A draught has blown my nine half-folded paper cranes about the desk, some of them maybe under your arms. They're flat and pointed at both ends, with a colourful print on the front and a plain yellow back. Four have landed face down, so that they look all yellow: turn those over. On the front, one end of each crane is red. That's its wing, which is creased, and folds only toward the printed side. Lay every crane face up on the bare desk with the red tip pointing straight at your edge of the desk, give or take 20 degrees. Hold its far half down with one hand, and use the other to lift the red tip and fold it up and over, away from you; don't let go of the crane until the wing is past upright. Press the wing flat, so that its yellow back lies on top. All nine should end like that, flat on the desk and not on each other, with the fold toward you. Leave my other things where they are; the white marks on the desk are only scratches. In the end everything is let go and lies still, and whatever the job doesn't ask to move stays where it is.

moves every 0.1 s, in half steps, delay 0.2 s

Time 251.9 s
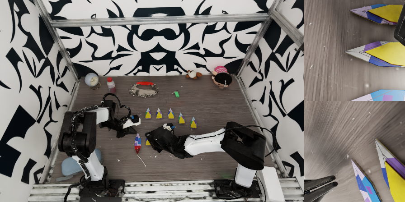C553 R494706345443563553546578457034 L477711354571571499504494400002

R475492435 L478470495509508484500
R473494437502506500500 L488470497509506484500
R480492455502508502500 L496470504509504484500
R487506473502510500500 L510476508509502486500
R493518484502510500500 L522482511509502486500
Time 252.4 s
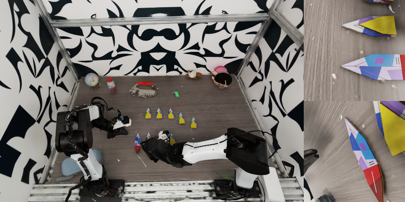C553 R488705330442565550549576458034 L467709352572570498501496400002

R493528484502508500500 L528484511509500486500
R491532482500506498500 L527488513507498486500
R491526486502506500500 L526488509505498486500
R492522494502506502500 L524488509505496486500
R492520498502506504500 L524488509505496486500
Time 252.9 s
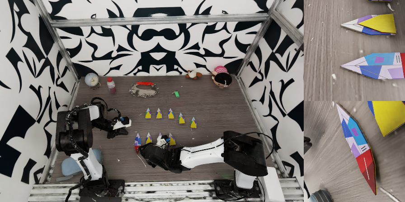C553 R487707327444565551549576457034 L468710352571570498499498400002

R494524500502506504500 L526488509505496486500
R496528500502504502500 L526486509505496484500
R498528500 L526486509503496484500
R500524498 L522484509503494484500
R502520498 L522480509503496484500
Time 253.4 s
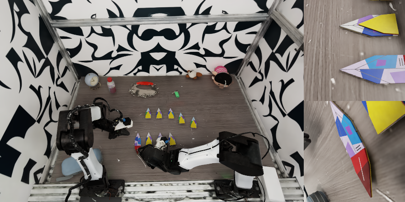C553 R486710327444565551548576457034 L470712353571570498499498400002

R504518498 L520478507505496484500
R504520496 L518476507505496484500
R506520496 L518476507505496484500
R506518496 L518476509505496484500
R504512496 L518476509505496486500
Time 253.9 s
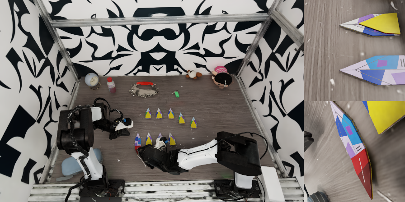C553 R486711327444564552548577457034 L470713353572570498500498400002

L514480507505498488500
L510482504502498492500
L504486504
L502492502
hold
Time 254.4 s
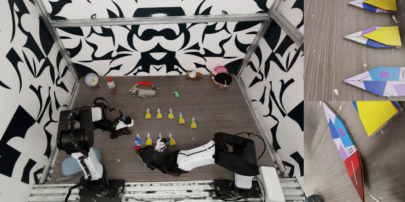C553 R486712327444564553547577457034 L472710353576565500501499400002

hold
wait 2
R498506502 L520506503
R494510506 L542510508
R492516506 L552516508
R490512508 L548520510
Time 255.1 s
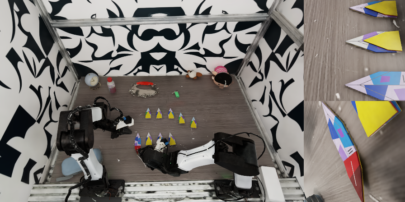C553 R487713326445565553548576457034 L475710353576565499500498400002

R486506507 L527530513
R484502509 L511540515504496500500
R486496509 L501534514
R488494507 L499528512
R490494506 L498520508
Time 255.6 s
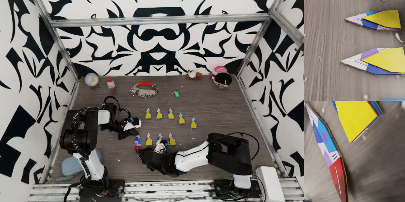C553 R486717327445565553548576456034 L482714354576565499500499400002

R492494506 L498516506
R492496506 L498516502
R492496506 L498516500
R488498505 L498522500
R484502503 L498524500
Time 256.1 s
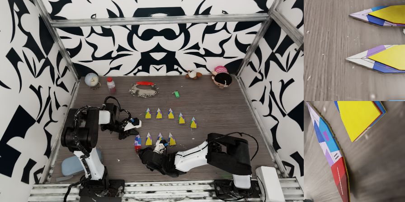C553 R486717327445565553548576457034 L482716355576565500500500400002

R482504503 L498522498
R482506501 L498518496
R482506501 L496512496
R482508503 L494512494
R484508505 L492512494
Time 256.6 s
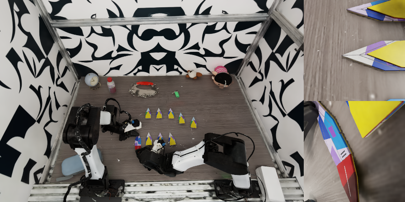C553 R482717328444563553546577457034 L482718354577564500500500400002

R484508507 L492512492
R486508507 L492512492
R487508511 L492512492498500506500
R495498514498498494500 L492512494498500506500
R501490514498498494500 L492512494498500506500
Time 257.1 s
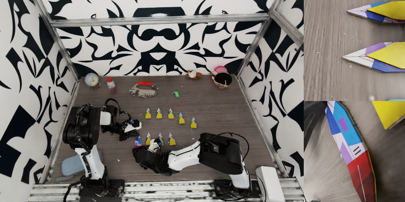C553 R478717329443562554545578457034 L482718354577563500500500400002

R503484512 L492512494498500506500
R502478510 L492512494498500506500
R502474510 L492512494498500506500
R503470512 L492510494498500506500
R503466514 L492510494498500506500
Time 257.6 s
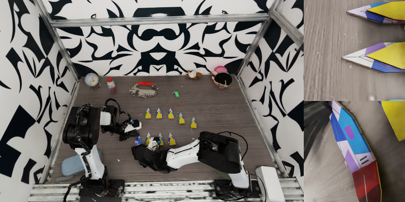C553 R477717331445564553547577457034 L482718354578563500500501400002

R503460514 L492510494498498506500
R502460510 L492510494496498506500
R498460506 L492510494496500506500
R494460504 L492510494496500508500
R494460504 L494510494496500508500
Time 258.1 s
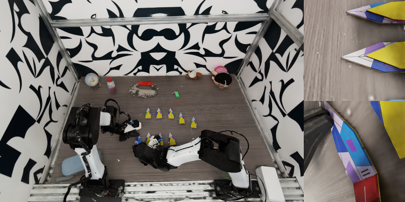C553 R479717333446566553549575456034 L482718354578563501500501400002

R494460504500498506500 L492510496496498508500
R494460504500498506500 L492510496496498508500
R492464504502498506500 L492510494496500508500
R494476502 L494510494496500508500
R498494500 L494510496496498508500
